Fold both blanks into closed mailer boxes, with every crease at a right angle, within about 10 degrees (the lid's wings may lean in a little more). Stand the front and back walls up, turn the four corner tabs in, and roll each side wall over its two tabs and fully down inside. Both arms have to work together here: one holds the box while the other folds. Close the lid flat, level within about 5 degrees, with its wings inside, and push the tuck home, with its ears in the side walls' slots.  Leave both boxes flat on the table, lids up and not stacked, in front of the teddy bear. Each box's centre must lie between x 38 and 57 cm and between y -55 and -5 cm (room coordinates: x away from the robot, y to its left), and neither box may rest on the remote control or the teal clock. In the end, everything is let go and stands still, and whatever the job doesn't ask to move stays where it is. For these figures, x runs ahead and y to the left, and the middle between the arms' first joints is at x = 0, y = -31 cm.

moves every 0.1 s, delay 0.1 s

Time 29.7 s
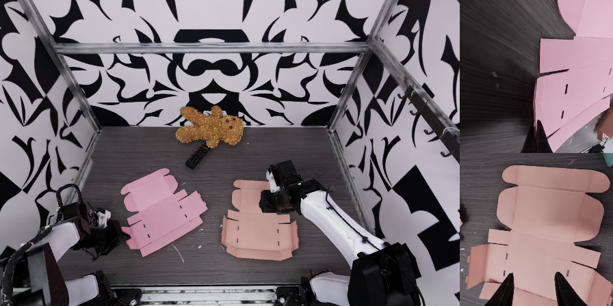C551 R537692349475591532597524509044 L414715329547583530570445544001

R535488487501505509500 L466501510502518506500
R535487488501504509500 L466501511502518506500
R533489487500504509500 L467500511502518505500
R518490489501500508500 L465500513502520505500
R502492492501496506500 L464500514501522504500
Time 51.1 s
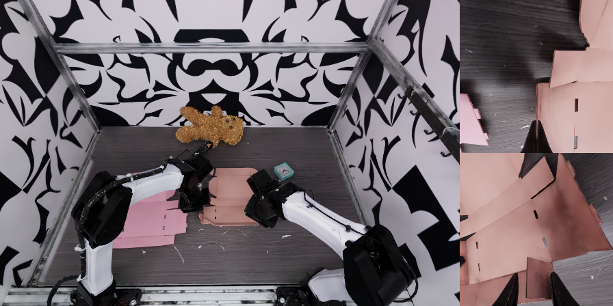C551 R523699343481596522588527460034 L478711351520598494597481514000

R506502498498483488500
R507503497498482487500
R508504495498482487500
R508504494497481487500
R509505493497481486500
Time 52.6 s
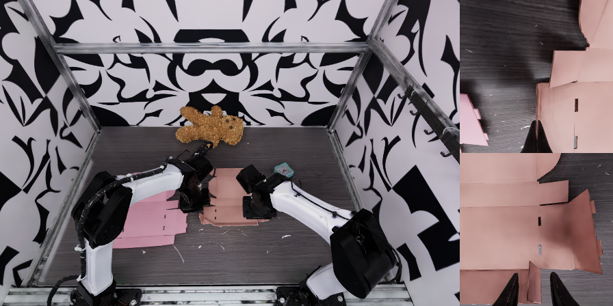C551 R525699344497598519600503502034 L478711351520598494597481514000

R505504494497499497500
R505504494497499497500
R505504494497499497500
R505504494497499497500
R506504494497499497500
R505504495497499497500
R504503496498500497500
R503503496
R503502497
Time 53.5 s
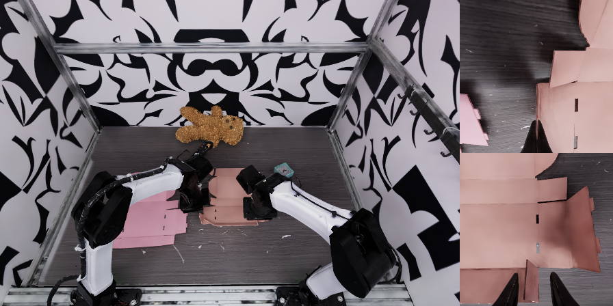C551 R526699343499598518600501503034 L478711351520598494597481514000

R502502497
R503502498
R502502498
R502502497
R502502497
R502502497
R502502497
R502502497
R502502498
R502502498
R501501499
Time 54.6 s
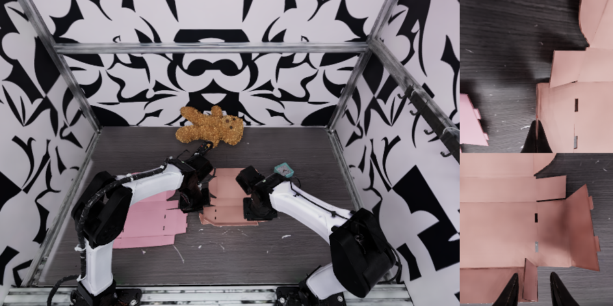C551 R526699342500598518600500503034 L478711351520598494597481514000

hold
hold
R502501499500501500486
R502501498501501500486
R502501498501501500472
R502501498501501500479
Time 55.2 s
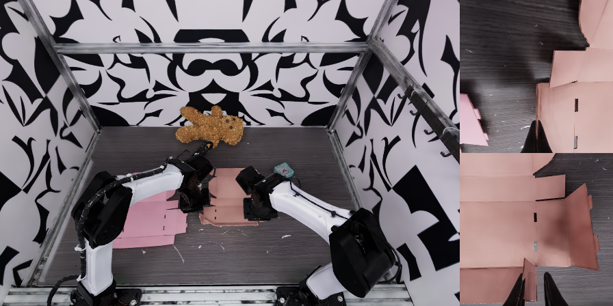C551 R526699342500598517600499503007 L478711351520598494597481514000

R502501498501501501494
R502501498
R502501498
R502501498
R502501498
R502501498
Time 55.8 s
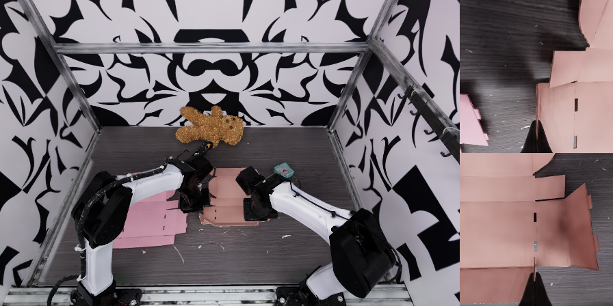C551 R526700342499598518600500503001 L478711351520598494597481514000

R502501499
R502500499
R501505495503500499500 L500501499507500500500
R501509492506500500500 L500503497513500500500
R501513490509500500500 L499504497518500500500
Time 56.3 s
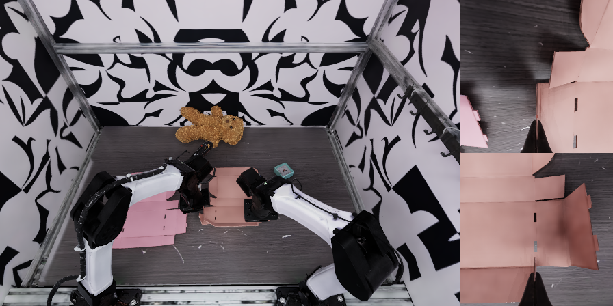C551 R526701341499598521600501503001 L478712350522598498597479513000

R501513493511501500500 L501504499521500501500
R502513497513502499500 L501505503523500501500
R502513499513502499500 L501504505523500501500
R502514501513502499500 L501504506524499501500
R503514502513502499500 L501504506524499501500
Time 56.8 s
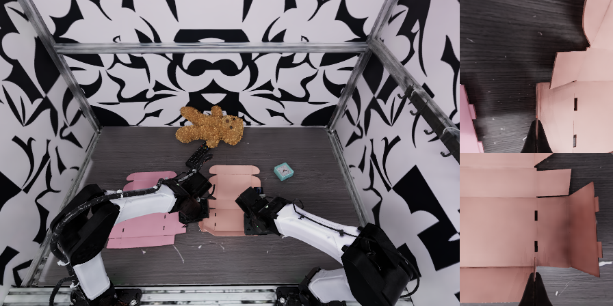C551 R526707336497595532600502504001 L478715347521595521597477507001

R503515503513502499500 L500505505523499501500
R503515504514502498500 L500504506523499501500
R503510505511502498500 L500502507517499501500
R503504506508502498500 L500499507511499501500
R503502507504502499526 L500499507506499501500
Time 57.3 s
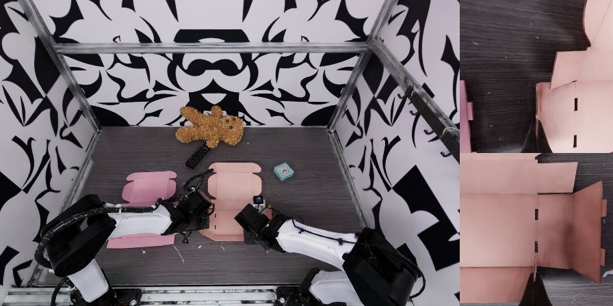C551 R526712334497590543600501505001 L478717346521589541597476502001

R502502506503502499526 L499500506505500501500
R502501505502502499517 L500500506504500501500
R501501505 L500500506504500501500
R501501505 L500500506504500502500
R500501504 L500500506504500502500
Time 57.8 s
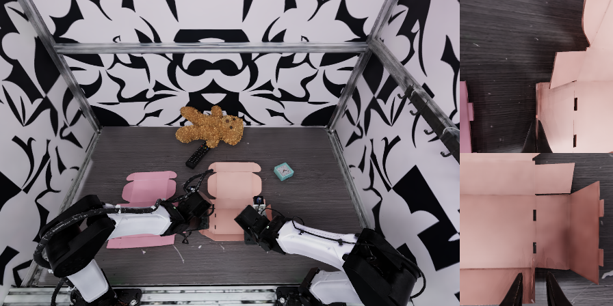C551 R526712335498589545600500503026 L478717346521588542597476502000

R500501504 L500500506504500502500
R500501504 L500500506504500502500
R501488497 L500500506504500502500
R501475490 L500500506504500501500
R501473490 L501500504
R499464488 L501501502
R502462485 L501502501
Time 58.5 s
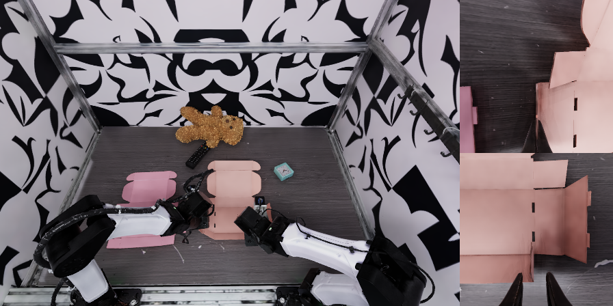C551 R526706332497589546600501503026 L477716347519587545597478501000

R503468485 L502502500
R505479491 L502501500
R507491496499502497500 L502502500
R505490512497497502526 L502502500
R501483528497493508526 L502502500
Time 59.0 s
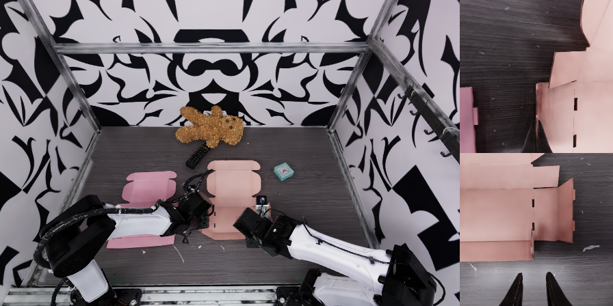C551 R528699330499590544600501502044 L477716348519587545597478501000

R497481530497492510514 L502501500
R489477534497486515500 L502502500
R484476536497482517500 L502502500
R486480532497483515500 L502502500
R489487533498481516500 L502502500
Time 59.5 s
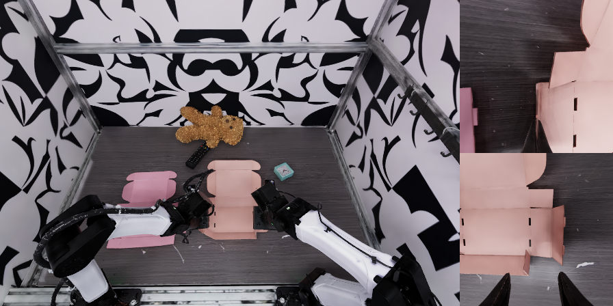C551 R531694342486591538599513505051 L477716348519587545597478501000

R494494534497480518500 L501502500
R496495531498483516500 L501502499
R496494536500481518500 L501502499
R494492538501479520500 L501502499
R496491535502482518500 L501502499
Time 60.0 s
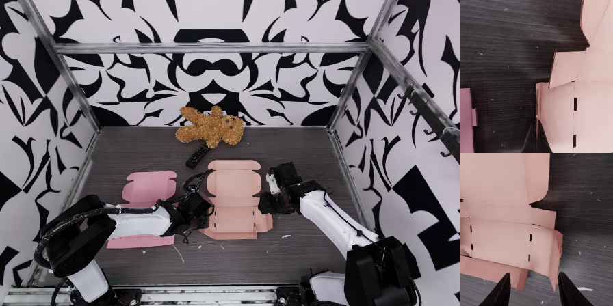C551 R535697352468591526594529515051 L478716348520587545597477501000

R497498531502482519500 L501502499
R494502523502481519500
R493503520501483518500
R493504515502486516500
R491502509503488515500
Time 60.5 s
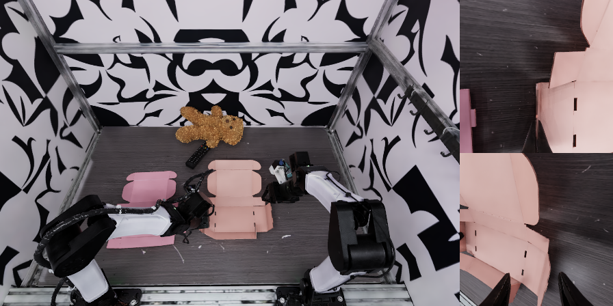C551 R537702361451586516586544525051 L478716348520587546597477501000

R491502506503489513500
R493502506503491512500
R493501506503493511500
R494500506503494510500
R494500505502494510500
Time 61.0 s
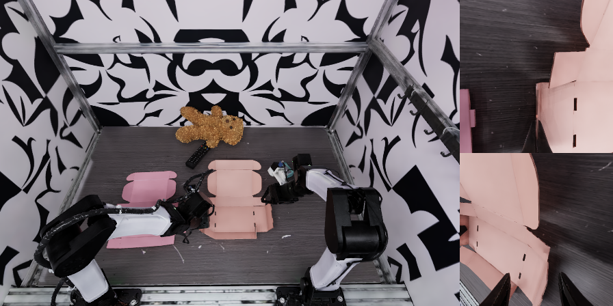C551 R537706361443582512580551531051 L478716348520587546597477501000

R495501504502494510500
R495501504501495509500
R495497505502496508500
R494494505503497507500
R495492505503497507500
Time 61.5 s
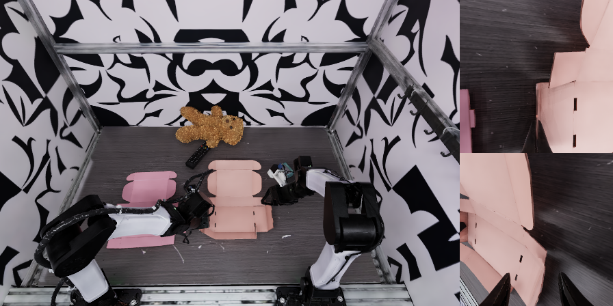C551 R537709361441580509578554533051 L478716348520587546597477501000

R495492505502498507500
R495493504502498507500
R495493504502498506500
R495493504502498506500
R495493504501498506500
R495493504501498506500
R495493504501498506500
R495493504501498506500
R495493504501498506500
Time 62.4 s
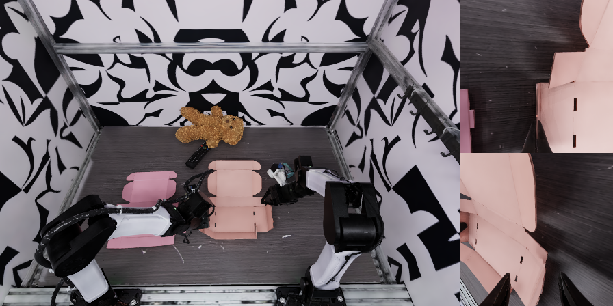C551 R537708361440579510577554534051 L478716348520587546597477501000

R496494502501499505500
R497496500500499504500
R498498499
hold
hold
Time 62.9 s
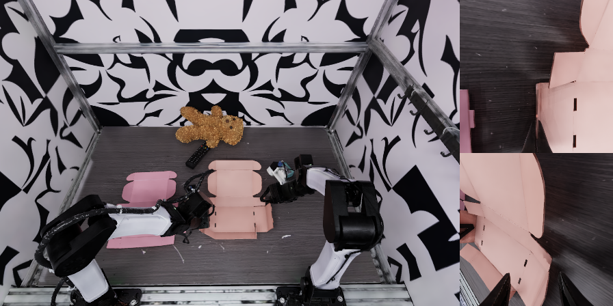C551 R536707362436576510574557536051 L478716348520587546597477501000

hold
hold
R500505502
R500511505
R500516508
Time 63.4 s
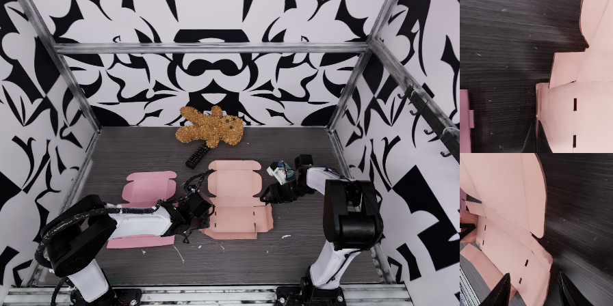C551 R536708362436576508573558535051 L478716348520587546597477501000

R500517509502500499500
R500515512503499499500
R500515513504499499500
R499511510503499499500
R499506507503500499500
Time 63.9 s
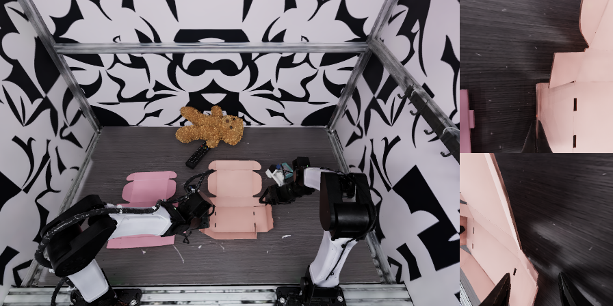C551 R536715364436576507573559534051 L478716348520587546597477501000

R499501505503500499500
R499499504503500499500
R492499503
R486499501
R481499501
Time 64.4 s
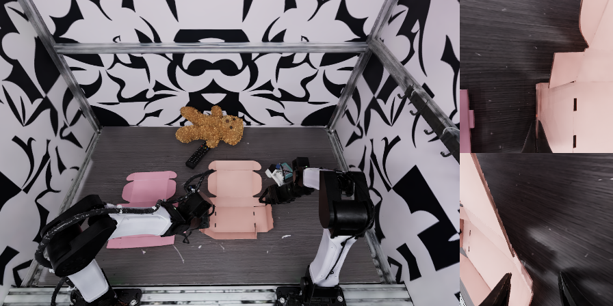C551 R534715366435576509573558536051 L478716348520587546597477501000

R477499499
R484499498
R492500498
R493498498501504494500
R489496497501506490500
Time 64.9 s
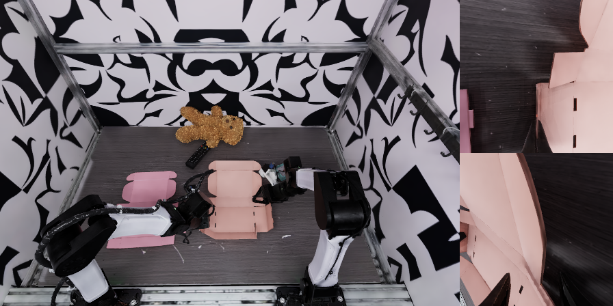C551 R529715366435576508573559535051 L478716348520587546597477501000

R485494496502508487500
R487493497503509487500
R493495500503509488500
R500498502502508491500
R503500501501506493500
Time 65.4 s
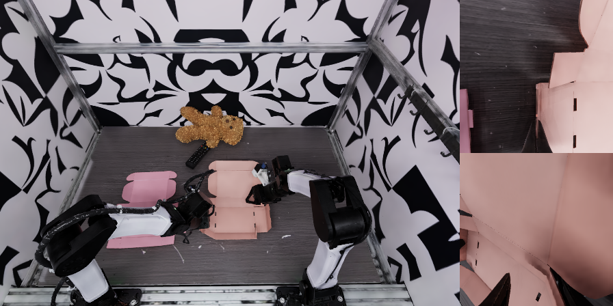C551 R523714364444582511580550532051 L478716348520587545597477501000

R504498500502507491483
R503496498502509487483
R502494497503510484490
R503493496502511482500
R506494495501513481500
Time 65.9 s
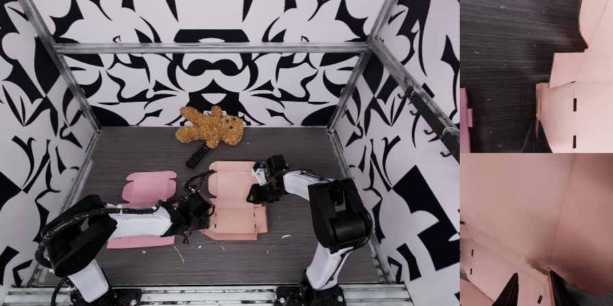C551 R523713365455588516587540528034 L478717347520587545597477500000

R508495494501514481500 L499499501
R508494497502514481500 L498499503
R509494499502515481500 L498499504
R510495500502515480500 L498499504
R511496499501515480500 L498499504500497500500
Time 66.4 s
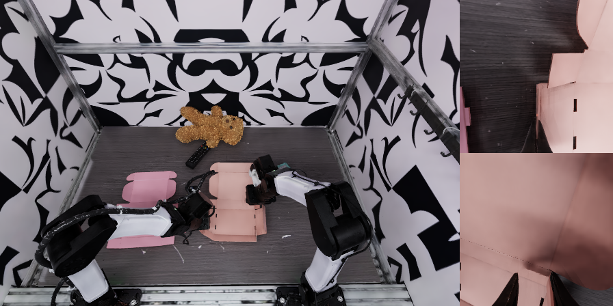C551 R523712364475595521596522517034 L479717347521587544597478498001

R511498499501515480500 L498499504501497500500
R512500498501515479500 L498499504501497500500
R512503498501512483500 L498499504
R512501501502509488500 L498498504
R511499503503507492500 L498498504
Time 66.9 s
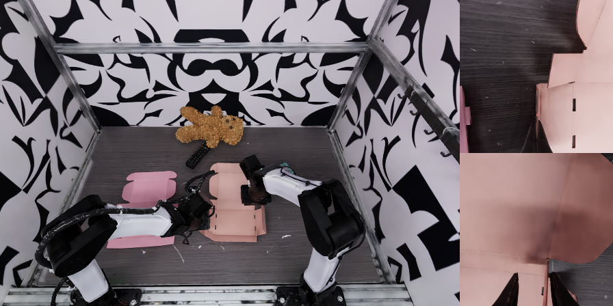C551 R524712363493598521600505506034 L478717347521587544597477499001

R508499502503505494500 L498498504
R506499503503504495500 L498498504
R506499503503504495500 L498498504
R505499503503503495500 L498498504
R505499502503503495500 L498498504
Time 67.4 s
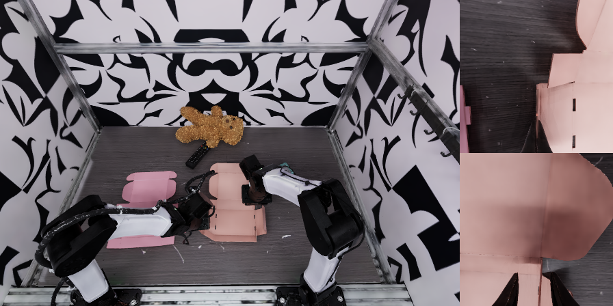C551 R525712363495598521600504504034 L478717347521587544597477500001

R505499502503503496500 L499498504
R504499502503503496500 L499498503
R504499502503503496500 L499498503
R504499502503503496500 L499498503
R504499502503502496500 L499498503
R504499502503502496500 L500498503
R503499502502502496500 L500498503
R503499501502502497500 L500498503
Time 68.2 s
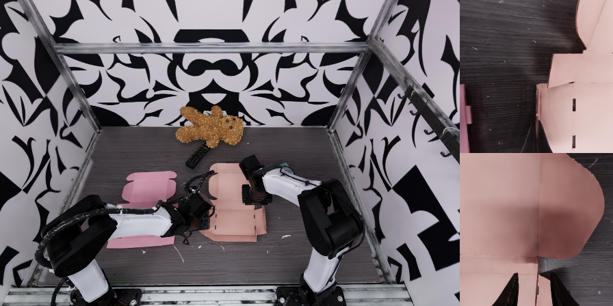C551 R525712363497598522600503503034 L478717347520587544597477500000

R502499501502502497500 L500498503
R502499501502501497500 L500498503
R502499501502501497500 L500498503
R502499501502501497500 L500498503
R502499501502501497500 L500498503
R502499501502501497500 L500498503
R502499501502501497500 L500498503
L500498503
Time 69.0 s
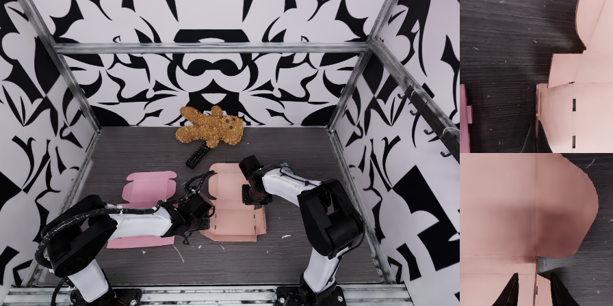C551 R526712363498597523600501503034 L478717347520587544597478500000

L501498503
L501498502
L501498502
L501498502
L502498502
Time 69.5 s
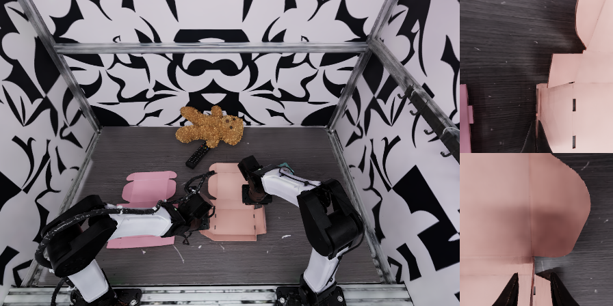C551 R526712364500597524600499502034 L478717347519587545598478501000

L502498502
R499500497500501501486 L502498502
R499500495500502501486 L502498502
R499500495500502501472 L502498502
R500500495500502501479 L502498502
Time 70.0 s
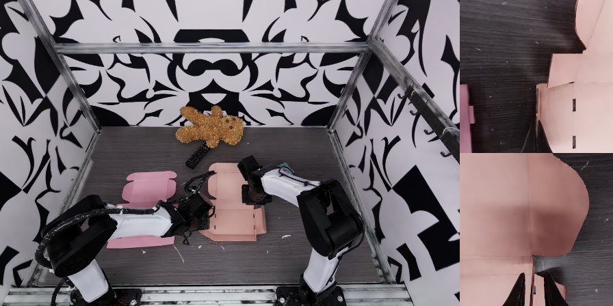C551 R526712363500597524600500501007 L478717347519587545598478501000

R501500496500501500494 L502498502
R502500497 L502498502
R501500497 L502499501
R502500497 L502498501
R502500497 L502499501
R502500497 L502499501
R502500497 L502498501
R502500497 L502499501
R502500497 L502499501500500499530
R501500497 L502498501500500499530
R501499498 L503498501500501498520
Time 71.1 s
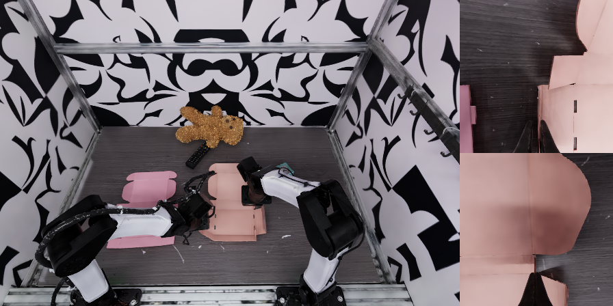C551 R526712362501597524600500500001 L477717347517587545598480501030

L505497501
L506497500500501497500
L506497500500501497500
L503484493500501497500
L500472486499502497500
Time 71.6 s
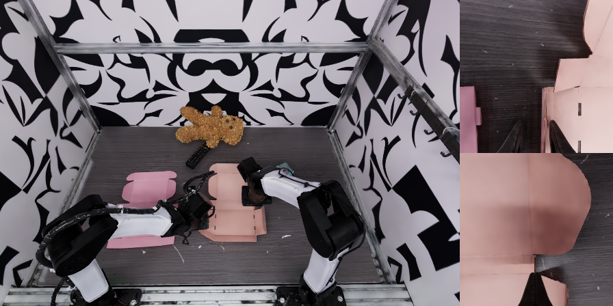C551 R526712362501597523600499499001 L476717347516588545598481502030

L498460480499502497500
L498451477500501495500
L501463481500501495500
L502479488499501496500
L498488484494497493523
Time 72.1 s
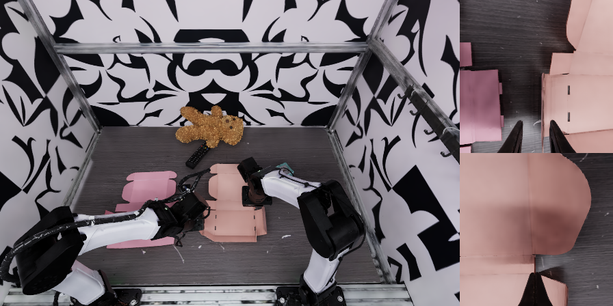C551 R526712362501597523600499499001 L473706342517587546598480501030

R499499502 L495488476491494487523
R499499502 L492485468488491482512
R499499502 L490486461485490479500
L497493466482490479500
L503500473481489479500
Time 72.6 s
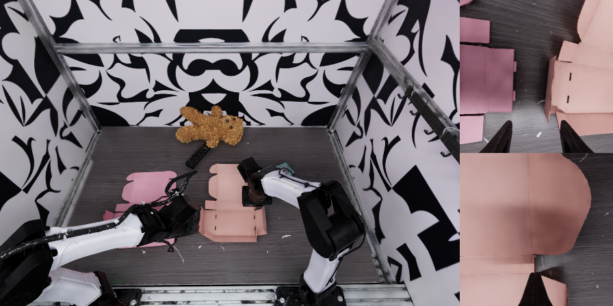C551 R526712362501597523600499499001 L469702334524588540594468514052

R499499502 L515506485481490480500
L522508492483492481500
L528506498486494482500
L525502498490496485500
L526496500493497485500
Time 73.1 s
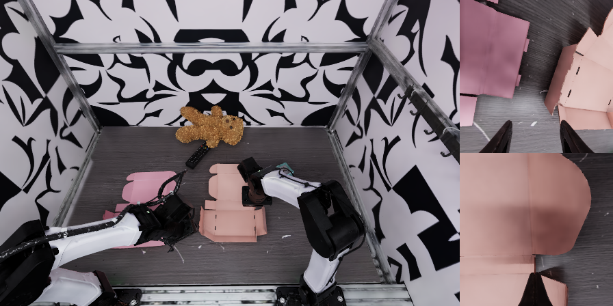C551 R526712362501597523600499500001 L471708332531591528586461533052

L526492502494498484500
L525493504495498485500
L525493504495498486500
L525491504495499486500
L526491504496499486500
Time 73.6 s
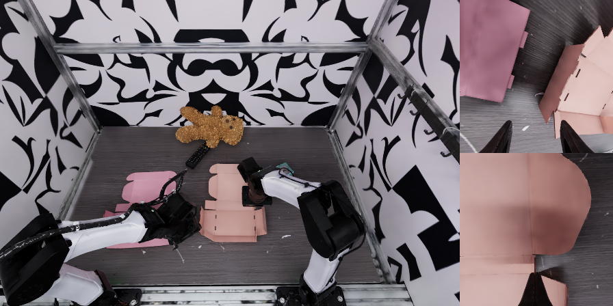C551 R526712362501597523600499500001 L473709333535590525581457539052

L525490505496499486500
L522490502497500488500
L519488502498501489500
L518487501499501490500
L517487500499501491500
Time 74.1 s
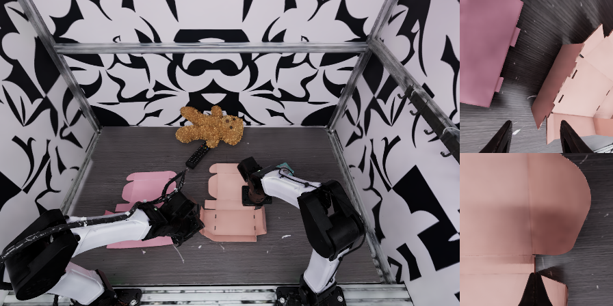C551 R526712362501597523600499500001 L476710334538589524579455542052

L516488500499502491500
L516488500499502491500
L515488499499502492500
L515489499499502492500
L515489499499502492500
L515489499499502492500
L515489499499502492500
L515489499499503492500
L513489500499502493500
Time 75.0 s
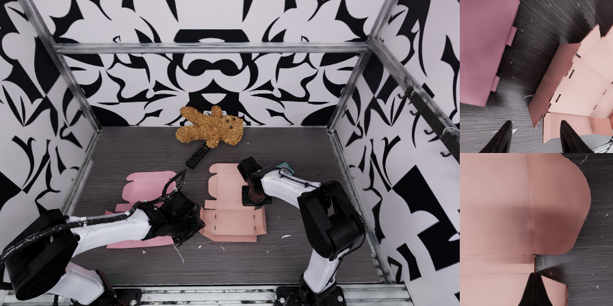C551 R526712362501597523600499500001 L477709334541588524577452543052

L510492499499502494500
L507494499499502496500
L506495499500501497500
L505495499500501497500
L505496499500501497500
